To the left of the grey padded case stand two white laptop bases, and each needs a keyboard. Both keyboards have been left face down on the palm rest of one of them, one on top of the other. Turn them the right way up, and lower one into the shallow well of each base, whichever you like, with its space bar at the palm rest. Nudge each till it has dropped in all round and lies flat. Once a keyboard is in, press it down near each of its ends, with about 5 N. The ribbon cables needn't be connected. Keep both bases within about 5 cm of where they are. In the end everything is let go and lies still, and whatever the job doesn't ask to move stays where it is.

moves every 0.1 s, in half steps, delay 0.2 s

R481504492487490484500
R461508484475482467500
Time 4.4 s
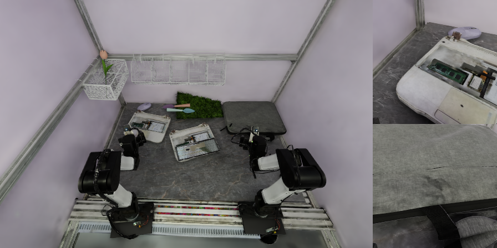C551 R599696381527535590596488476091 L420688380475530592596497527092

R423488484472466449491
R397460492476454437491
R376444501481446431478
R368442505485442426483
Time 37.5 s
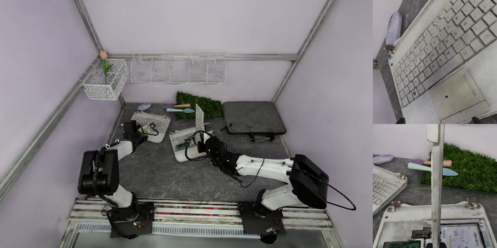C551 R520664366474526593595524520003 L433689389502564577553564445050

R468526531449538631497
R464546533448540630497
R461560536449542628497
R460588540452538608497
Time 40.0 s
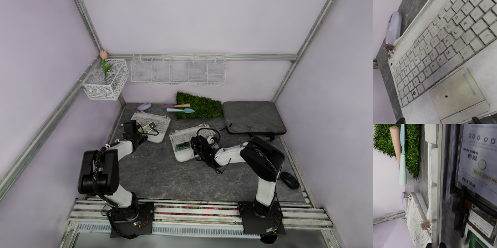C551 R511696379476548584513588454004 L433689389502564577553564445050

R509514489498498496521
R509514489498498496516
R509516489497498495500
R507514491497498495500
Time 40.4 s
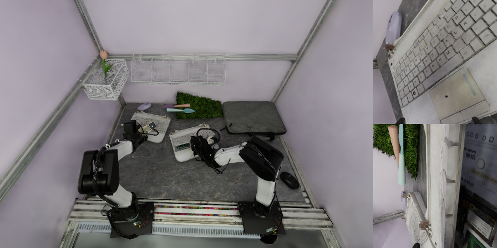C551 R511696379476548584512588454023 L433689389502564577553564445050

R505510494
R511530483479498488500
R516550474458498482500
R516550474448498482500
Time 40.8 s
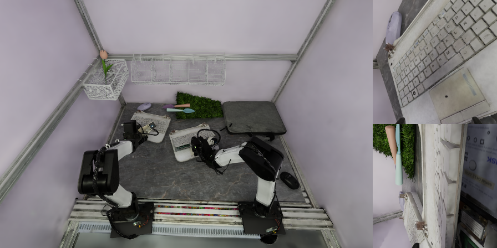C551 R512699377476550583515586452024 L433689389502564577553564445050

R511532483449500487500
R504512501461502494505
R500500513471502498505
R495500522481502498500
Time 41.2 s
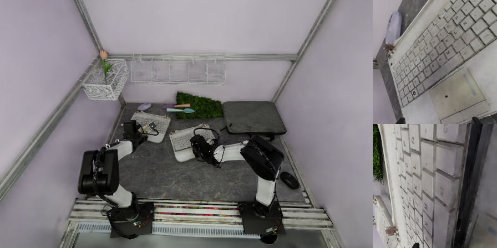C551 R513705375479569570522573435026 L433689389502564577553564445050

R493504528487502497500
R493506531493504499500
R496504530496506499500
R503500512499506502500
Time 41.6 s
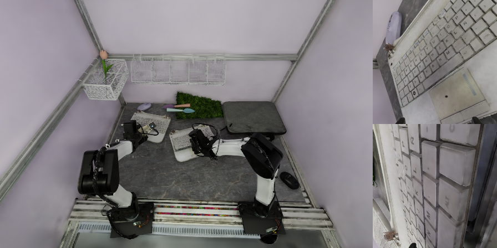C551 R512704379479573565522568430029 L433689389502564577553564445050

R507494495499506502500
R513494477
R520496462
R528488448498504499500
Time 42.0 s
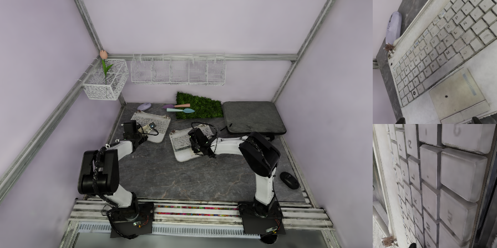C551 R512706379481575564522566429029 L433689389502564577553564445050

R531484438495504493500
R523464455504476475500
R519446477516448461500
R531452507524426445490
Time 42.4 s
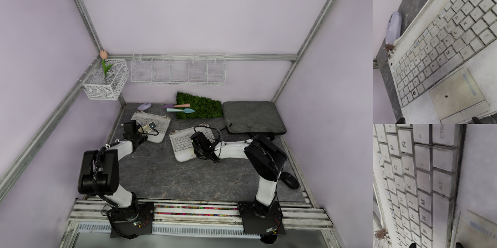C551 R515705371480575563525566429029 L433689389502564577553564445050

R543472519525412430490
R557498528525406420492
R560510525525400415500
R554506522525396415500
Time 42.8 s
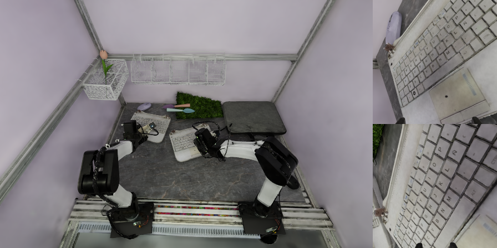C551 R520698375477573564563561453018 L433689389502564577553564445050

R550504524525394415500
R547498527526392416495
R542492534525392418495
R541492538526392419495
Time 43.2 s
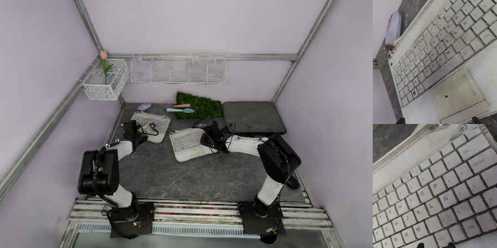C551 R530700380477576561595531497014 L433689389502564577553564445050

R543500536525392418500
R545508533523392416500
R546510532522394415500
R544506535521394417500
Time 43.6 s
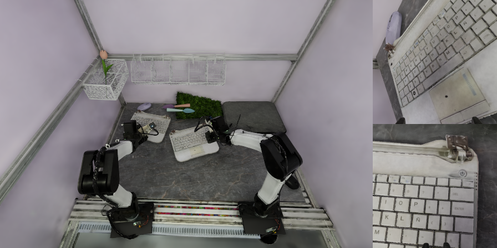C551 R537699387477577560588491546009 L433689389502564577553564445050

R543504536522394418500
R539502544523406426500
R538504548523418436500
R526532531511444458491
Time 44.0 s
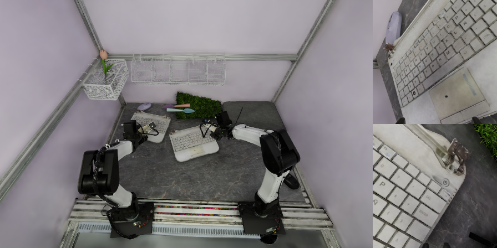C551 R545699393479578558547456576009 L433689389502564577553564445050

R517556514500466474491
R503548502497482488500
R498532496497490495500
R498514496497494500500
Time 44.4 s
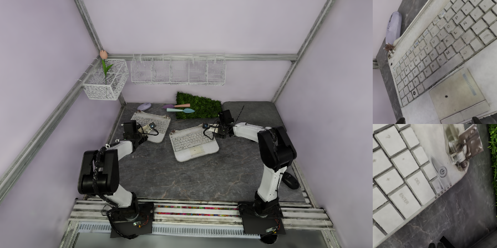C551 R549705397481580557521447582000 L433689389502564577553564445050

R497506498
R498508496
R498508496
R498508496
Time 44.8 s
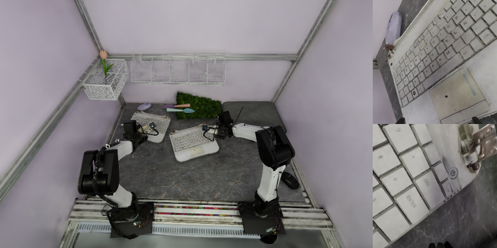C551 R549706397480580557518446582000 L433689389502564577553564445050

R501508496
R501508496
R501506496
R501504496
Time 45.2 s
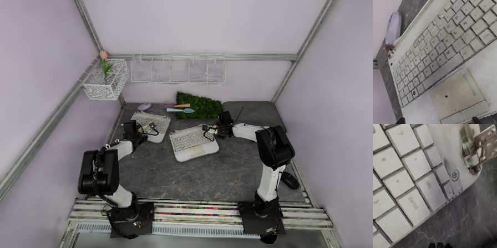C551 R549706397479580556519447583000 L433689389502564577553564445050

R501504496
R501504498
R501504498
hold
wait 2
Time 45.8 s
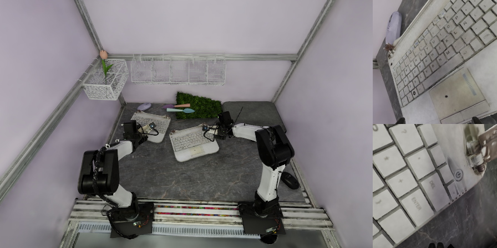C551 R549707396479581555518448583000 L433689389502564577553564445050

hold
R489496494500498500500
R479496488500494500500
R466496485500492500500
R458494485503490500500
R451494481503488500500
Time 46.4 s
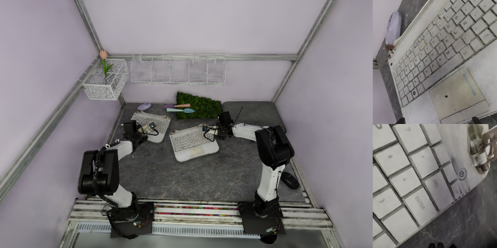C551 R548707396479581555518448584000 L433689389502564577553564445050

R453496483503488500500
R462492480498490499500
R469490475497492498500
R462470487503490500500
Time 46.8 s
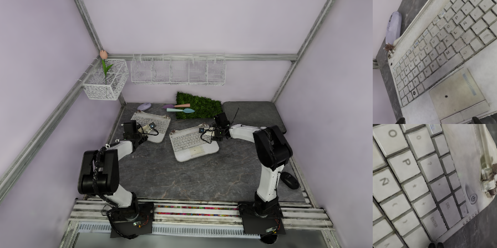C551 R542707393476581553513449585000 L433689389502564577553564445050

R452450500509490505500
R458466505509492505500
R470488509509494505500
R488516496502498501500
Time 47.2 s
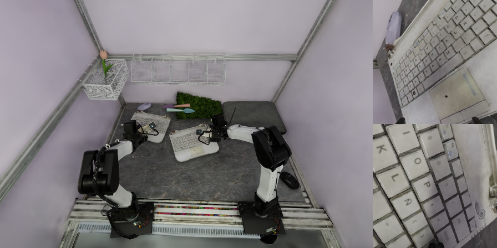C551 R537707391474582551509449586000 L433689389502564577553564445050

R497538485495498496500
R507556465483498492500
R513562452476498488500
R516564448474498487500
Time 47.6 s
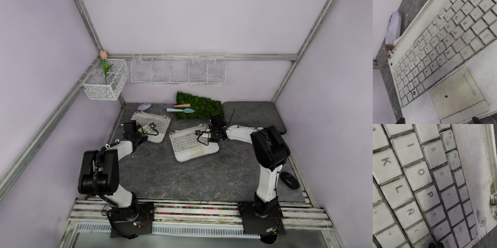C551 R537708391474581552509449585000 L433689389502564577553564445050

R517566447474498487500
R517566447474498487500
R517566447474498487500
R512538453479498488500
R508508461483498492500
R495458481495498496500
R484408500506498502500
R428412488511486506500
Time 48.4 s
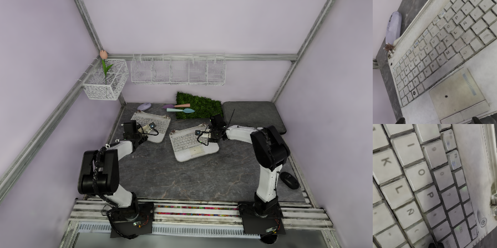C551 R537708390474583550508450586000 L433689389502564577553564445050

R373420480518474509500
R333450459517464511500
R325478450514462508500
R330494456512466507500
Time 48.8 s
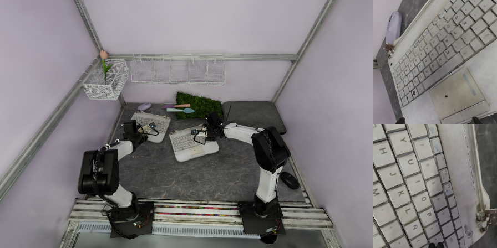C551 R522700386467581548498448586000 L433689389502564577553564445050

R332504463511466509500
R353506472513472510500
R372502485516478512500
R416508499514486511500
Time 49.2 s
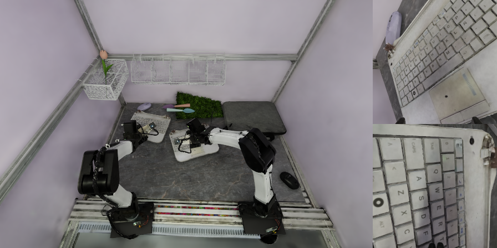C551 R497704376457580542482447583000 L433689389502564577553564445050

R448514510513494510500
R486528502503496500500
R508546486495498491500
R525564472487498482500
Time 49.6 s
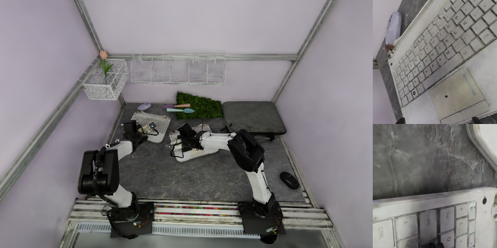C551 R488708376452577542480444580000 L433689389502564577553564445050

R537580460479498475500
R537584460479498475500
R538586459480498474500
R534582461480498477500
R537580460480498477500
R529548467485498480500
R521516473488498486500
R502458491498500499500
R483402509508502512500
R530394504511514519514
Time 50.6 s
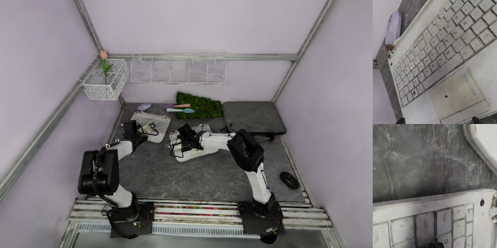C551 R489708375453578541479445581000 L433689389502564577553564445050

R575388499515524530505
R621404486514532534516
R639422493513536536512
R622440498512534530540
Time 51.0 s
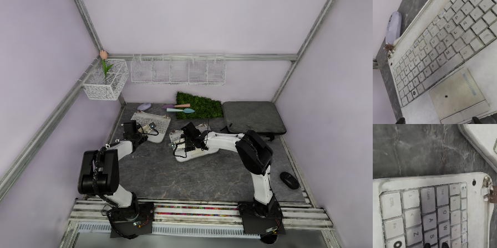C551 R500700371453576545488444582009 L433689389502564577553564445050

R601452496512528527532
R550454502511516522516
R513456506512508517500
R487456513512504514500
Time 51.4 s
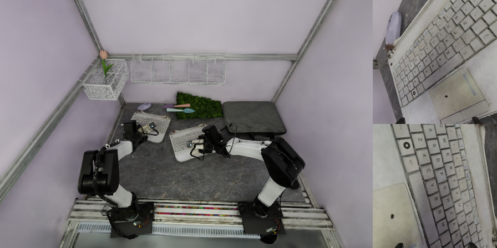C551 R521698369456572553506443582050 L433689389502564577553564445050

R485462509510502513500
R488464508510502510500
R488464508510500510500
R489468507508500509500
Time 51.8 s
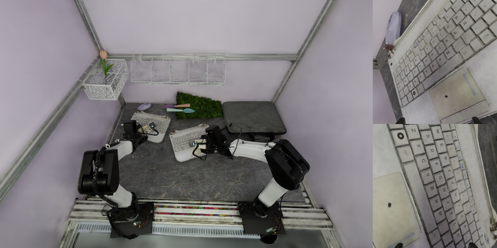C551 R521697370455570555508442581050 L433689389502564577553564445050

R493474505507500508500
R496486502
R499496502
hold
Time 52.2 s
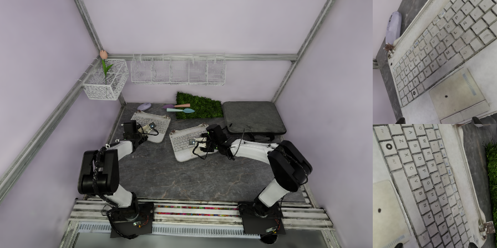C551 R520692371452566558511439579050 L433689389502564577553564445050

R501506498
R501506498
R501506498
R501506498
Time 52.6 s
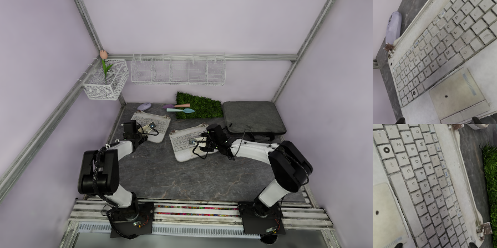C551 R520692371451566558511439579050 L433689389502564577553564445050

R501506498
R501504498
hold
hold
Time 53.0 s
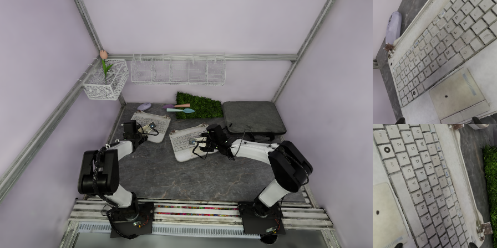C551 R520692371451566558511439579050 L433689389502564577553564445050

hold
hold
hold
hold
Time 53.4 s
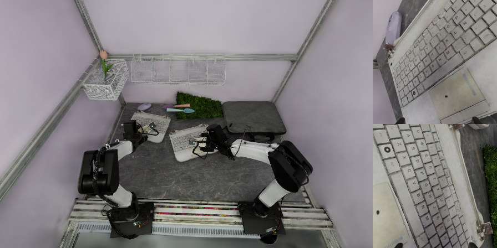C551 R520692371451566558511439579050 L433689389502564577553564445050

hold
hold
hold
hold
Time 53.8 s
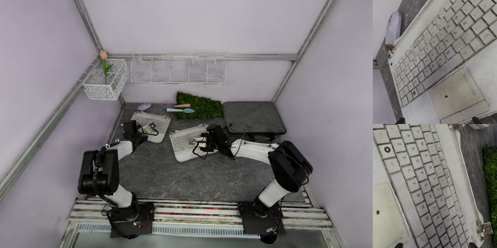C551 R520692371451566558511439579050 L433689389502564577553564445050

done
